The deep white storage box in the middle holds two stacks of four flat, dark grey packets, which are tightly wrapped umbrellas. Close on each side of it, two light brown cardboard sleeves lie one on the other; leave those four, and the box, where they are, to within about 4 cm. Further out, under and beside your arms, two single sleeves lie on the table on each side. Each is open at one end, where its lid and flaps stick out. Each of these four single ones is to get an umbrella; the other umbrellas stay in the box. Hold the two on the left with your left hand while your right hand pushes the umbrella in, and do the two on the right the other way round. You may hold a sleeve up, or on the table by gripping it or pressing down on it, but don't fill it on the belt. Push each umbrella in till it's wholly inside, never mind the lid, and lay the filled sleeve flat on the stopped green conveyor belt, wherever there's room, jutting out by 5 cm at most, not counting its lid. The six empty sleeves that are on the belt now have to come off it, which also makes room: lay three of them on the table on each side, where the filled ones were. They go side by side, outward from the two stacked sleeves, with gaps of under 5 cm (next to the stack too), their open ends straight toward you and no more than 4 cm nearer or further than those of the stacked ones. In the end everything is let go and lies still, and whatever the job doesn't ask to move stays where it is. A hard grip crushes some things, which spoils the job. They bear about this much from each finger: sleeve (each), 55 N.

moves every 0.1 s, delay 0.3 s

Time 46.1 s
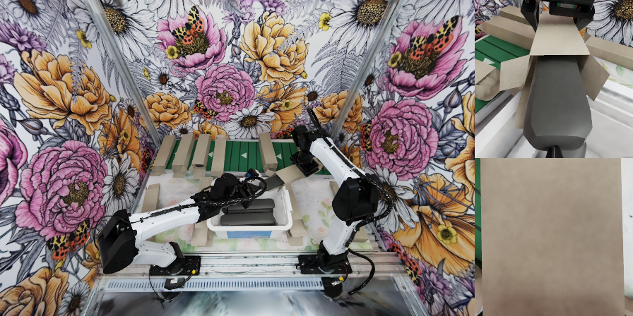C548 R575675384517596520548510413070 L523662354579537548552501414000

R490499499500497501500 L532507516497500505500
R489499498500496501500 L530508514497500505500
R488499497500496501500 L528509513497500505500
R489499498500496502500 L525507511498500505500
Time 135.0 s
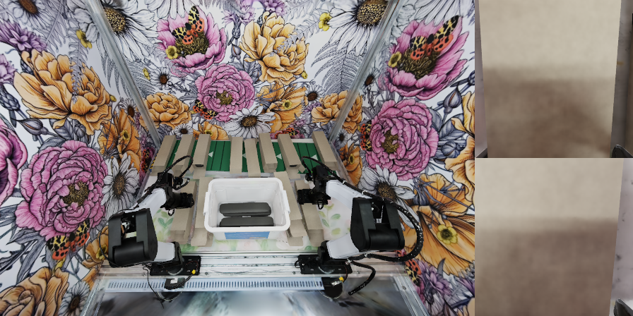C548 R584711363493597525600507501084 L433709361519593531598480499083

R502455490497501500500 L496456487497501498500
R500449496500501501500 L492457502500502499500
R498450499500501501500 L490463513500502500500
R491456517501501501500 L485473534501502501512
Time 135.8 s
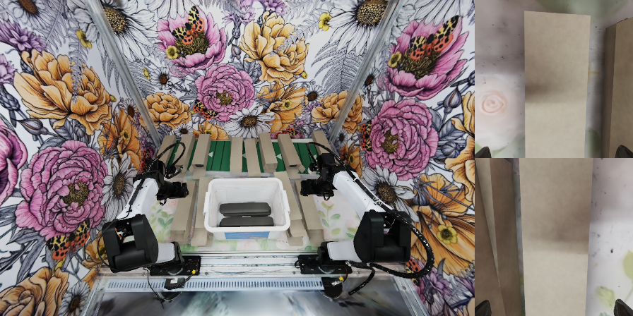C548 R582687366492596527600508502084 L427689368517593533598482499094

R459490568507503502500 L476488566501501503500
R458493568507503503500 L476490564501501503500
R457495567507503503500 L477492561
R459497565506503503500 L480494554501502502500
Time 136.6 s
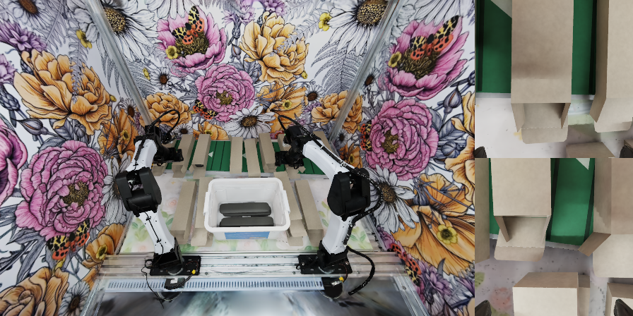C548 R554681404486592536599512506084 L414680413513590542599487497094

R496503516 L498508498
R500504507 L497507500
R501504506 L497507500
R500504507 L497507500
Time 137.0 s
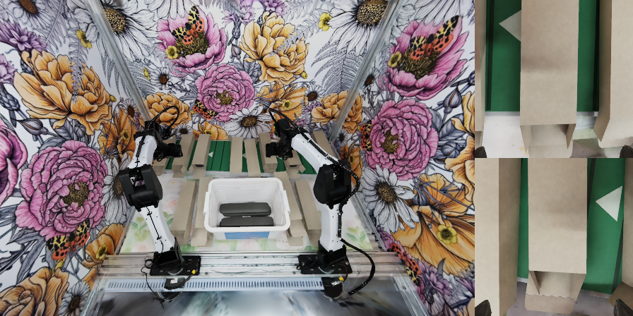C548 R547681414485591539599514506084 L413679415513590542599487497094

R500503507 L497507501
R500503506 L497507501
R501503504 L498505501
R501502503 L499502501
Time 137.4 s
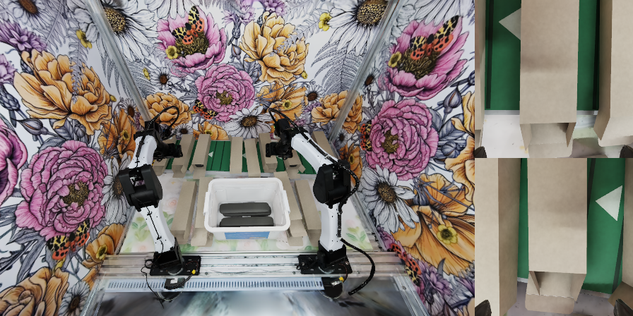C548 R547681414485591539599514506084 L413679415513590541599487497094

R501500502
R501499502 L501498501
hold
hold
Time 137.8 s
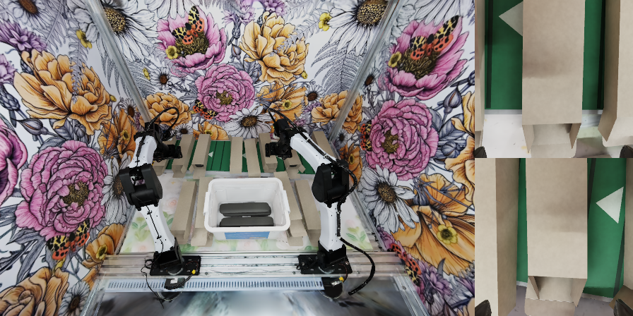C548 R547682415485591538599514505084 L413681415513591540599487497094

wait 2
R498503513503500501507 L502504511501500500500
R497507525506501501507 L504509521502500501500
R495515536508501501500 L505517533
R495522540507501501500 L506524539
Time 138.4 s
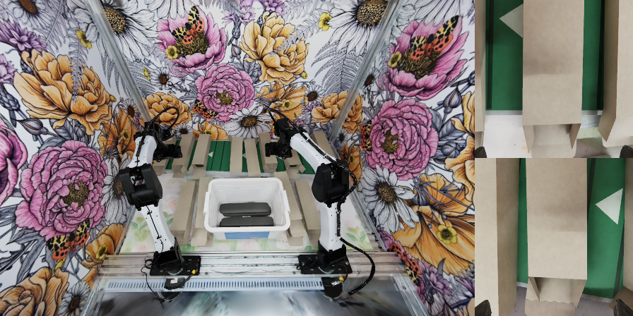C548 R547682416485591539599514505087 L412681415513591540599487497094

R495525538506501501500 L509527540503500501500
R495525536506500501500 L509527538503499501500
R495525528504500501500 L507528529503498501500
R494524523503500501500 L505528525502498501500
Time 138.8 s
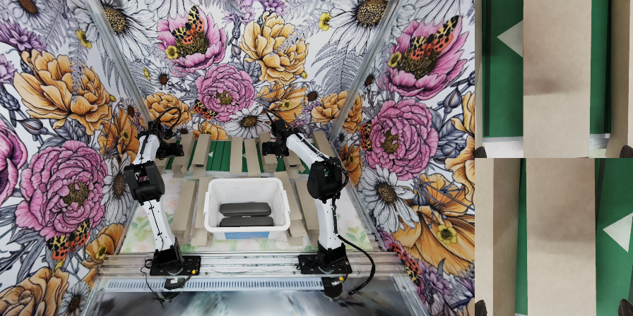C548 R545690426485589543599514505090 L413688425514590541599487495094

R495520517 L505526517
R496518513501500500500 L504524513500498501500
R498512507 L504516509
R499507504500500500500 L503510506
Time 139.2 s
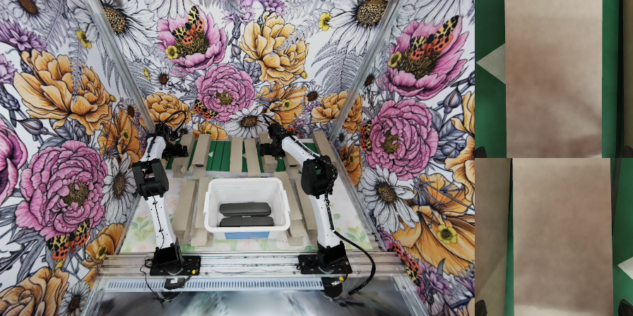C548 R543699433485589544599514505090 L415698432514590540599486495094

R500503501 L503505504
R500502500 L503504503
R500502500500500500495 L503504502500499501495
R500502500500500500495 L503504502499499501495
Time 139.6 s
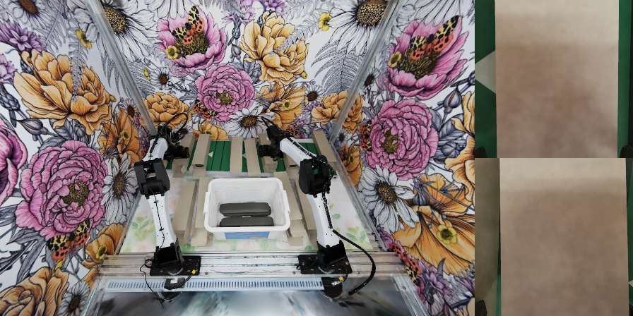C548 R543702434485589544599514505090 L415700433514590541599486495094

R500502500500500500490 L503504502499499500490
R500502500500500500491 L502504501499499500492
R500502500500500500494 L500502501500499500495
L499499501
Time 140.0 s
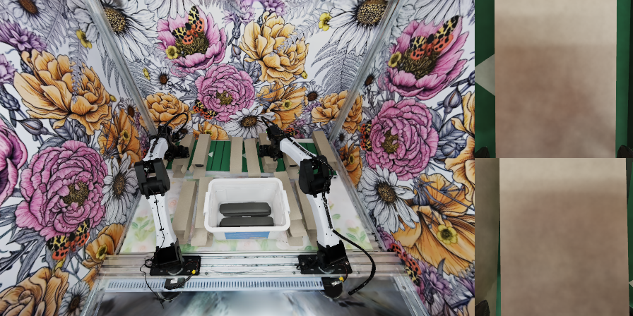C548 R543702434485589544599514505083 L415701434514590541599487496087

L499498501
hold
hold
R500502499499499500495 L500499499500500500495
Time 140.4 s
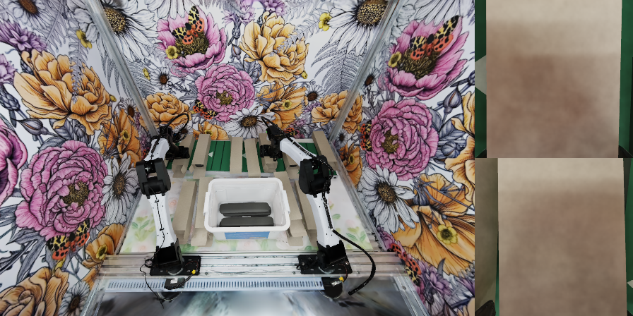C548 R543702434486589544599514505078 L416702434513590541599487497083

R500502498499499500495 L500499499500500500495
R500502498499499500490 L500499499500500500490
R500502498499500500490 L500499499500500500490
R499502498499499500490 L500499499500500500490
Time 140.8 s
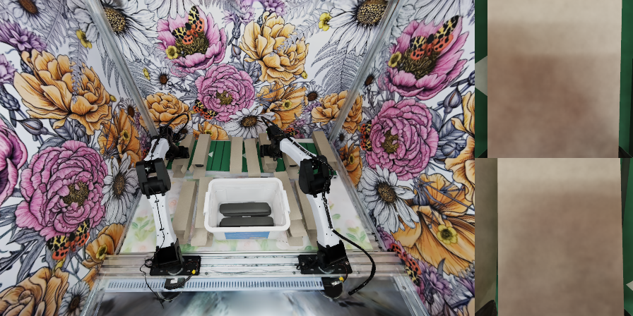C548 R543702435486588545599513505074 L416702434513590541599487497079

R499502498499499500490 L500499499500500500490
R500502498499500500495 L499499499500500500490
R499502498499500500495 L499499499500500500490
R500502498499500500495 L499499499500500500495
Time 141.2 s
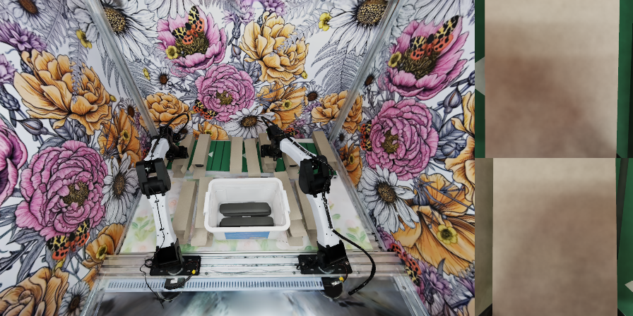C548 R543702435486588545599513505069 L416702434514590541599487496067

R500502499499500500505 L499499499500500500495
R503494493496500499500 L499487496499500500495
R505487486492499498500 L500475493499500500505
R507472486491499498500 L498465488501501500500
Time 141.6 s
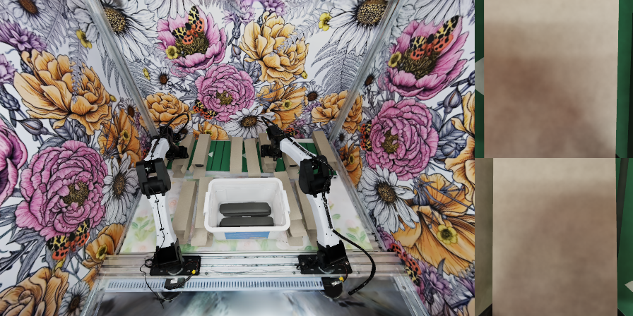C548 R543702435486588545599513505069 L416702434514590541599487496066

R508460487492499498500 L495457484504501500500
R510446496500499500500 L490454472509501500500
R512438501505499501500 L486456460512502501500
R522446492507498502500 L484469443512504500500
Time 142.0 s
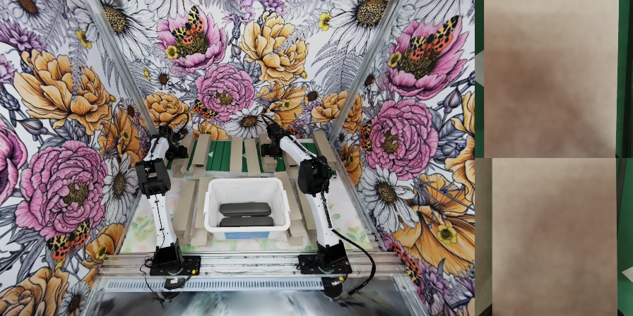C548 R543697433486591539599513505069 L416698432514591539599487497066

R530453483509497502500 L485477437512507500500
R543469458506496501500 L490486431510510500500
R550463451510496501500 L494491429509513500500
R552458448513495502500 L497493427508514499500
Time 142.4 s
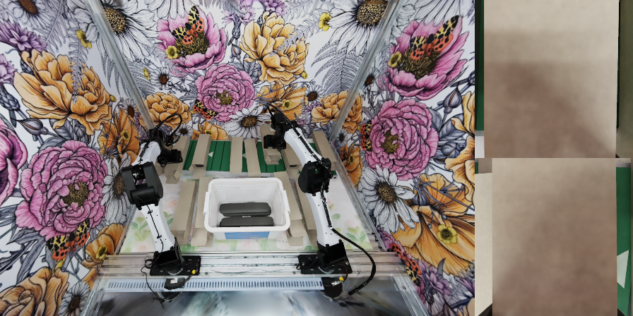C548 R549687430485591539599514505069 L412691410514589543599486497066

R551460449515495501500 L498496425507514499500
R551471447513495501500 L497498427507510499500
R550481443511495500500 L497501427506507499500
R548487442510494500500 L497508431502502499500
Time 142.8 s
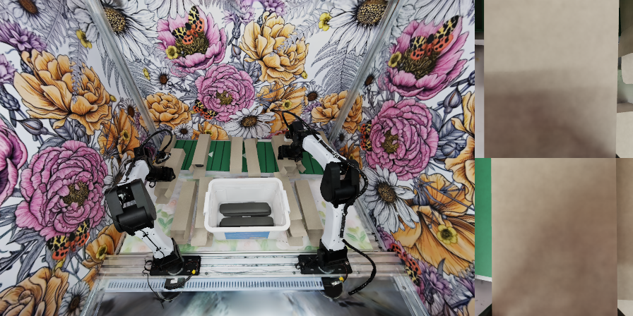C548 R567685409483591537599516506069 L409692383517588544598486490066

R547489441510493499500 L498513435500498500500
R545491440511493499500 L502520447496495501500
R544493438511493499500 L505525455493494501500
R541497440511493499500 L509522470493497500500
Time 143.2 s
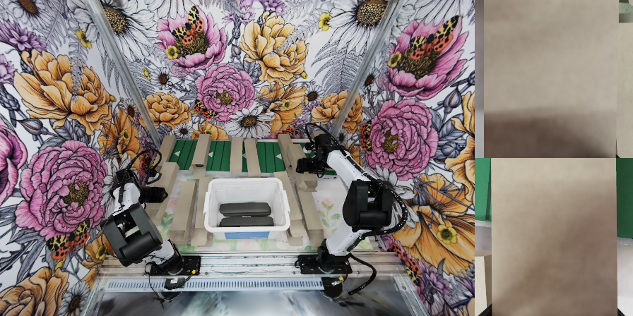C548 R586686386483591538598517505069 L405694359514587547599487493066

R539500442511494498500 L510518480494498499500
R531509449509495497500 L507508491497500499500
R525516455507496496500 L503501498
R514524466504497495500 L501497501
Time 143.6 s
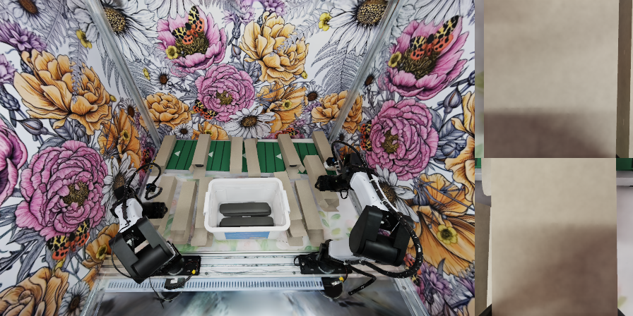C548 R603688365483588544599517503069 L408702347512591541599487500066

R508528475502499494500 L501497502
R498523485501498496500 L501497502
R495516491501499498500 L501497502
R498504499502499497500 L501497502
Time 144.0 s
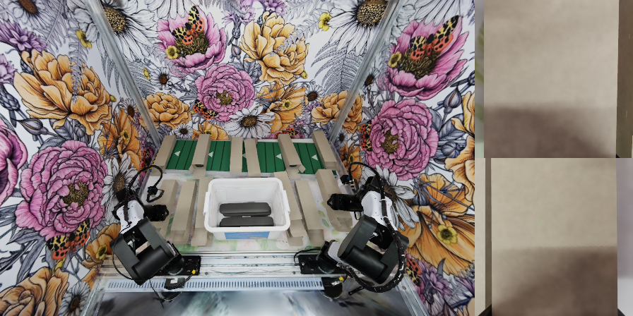C548 R610699350485589544599517499069 L408703346512591540599487500066

R501497502503499496500 L501497502
R504492504503500496500 L501497502
R504492503503500496500 L501497502
R503492502503500496500 L501497502
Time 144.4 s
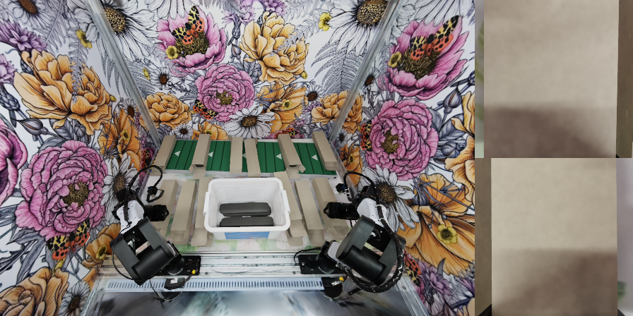C548 R608705347484589542598518500069 L408703346512591540599487500066

R503492502503500497500 L501497502
R502494502502500497500 L501497502
R501496501 L501497502
R501498501 L501498501
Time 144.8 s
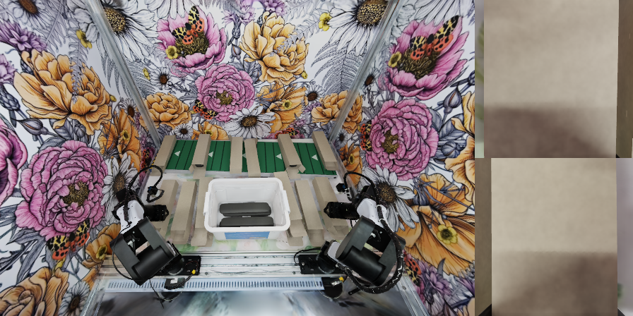C548 R608704347485589543599516500069 L408703346512591540599487500066

R501498501
hold
hold
hold
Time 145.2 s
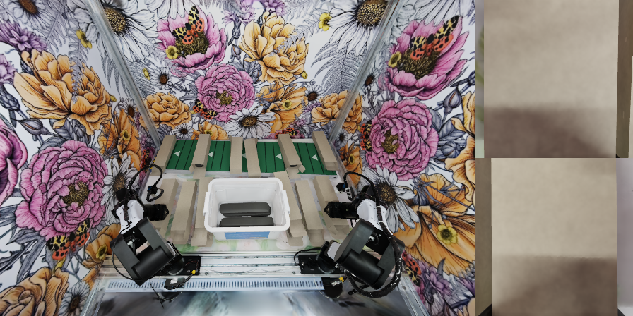C548 R608704347486589544599515500069 L409703346512591540599487500066

hold
hold
hold
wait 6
R501507501 L498506501
